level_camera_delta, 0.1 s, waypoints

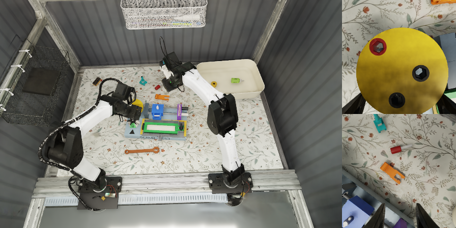R -28 803 640, -26 88 41, 84 0 54, 43. L -230 866 517, 10 92 38, 97 0 -26, 90. Camera 959, -2 86 50, 100 3 0

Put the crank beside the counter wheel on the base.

R500499500500501500501 L500506500502499504460
